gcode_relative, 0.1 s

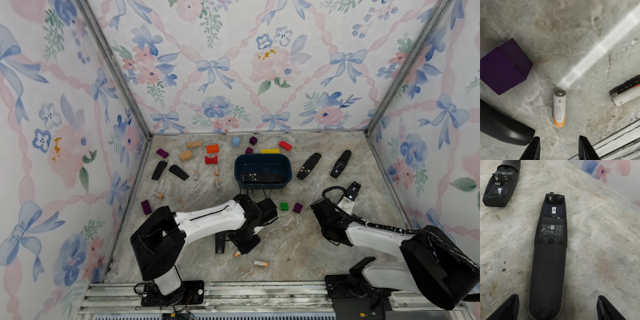R 250 -325 49, 60 -59 -53, -66 -75 8, 61. L 131 72 64, -6 7 -100, -78 -62 0, 34. Camera -118 68 882, 61 0 -80, -3 -100 -2

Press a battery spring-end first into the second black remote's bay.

T1 G91 G1 X0.0 Y0.0 Z0.0 A-0.1 B-0.2 C0.0 S62.2
T2 G91 G1 X0.0 Y0.0 Z0.0 A0.0 B0.0 C0.0 S32.8
